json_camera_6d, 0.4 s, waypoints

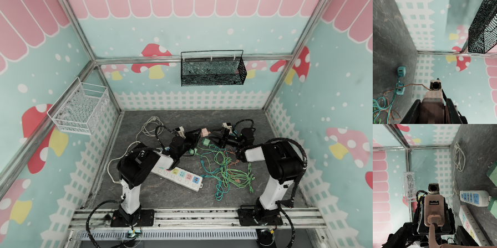R 142 61 861, -93 -26 26, 2 67 74, 59. L 74 49 878, 68 -55 49, -1 -67 -74, 26. Camera 879, -1 -64 -77
{"right": {"position": [0.142, 0.061, 0.861], "rotation": [0.371, -0.696, 0.614, 0.024, 0.668, 0.744], "gripper": 0.059}, "left": {"position": [0.074, 0.049, 0.878], "rotation": [-0.737, -0.497, 0.457, -0.008, -0.670, -0.742], "gripper": 0.026}}

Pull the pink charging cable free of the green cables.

{"right": {"position": [0.142, 0.062, 0.864], "rotation": [0.373, -0.694, 0.617, 0.029, 0.673, 0.739], "gripper": 0.060}, "left": {"position": [0.074, 0.051, 0.880], "rotation": [-0.734, -0.500, 0.459, 0.001, -0.677, -0.736], "gripper": 0.000}}
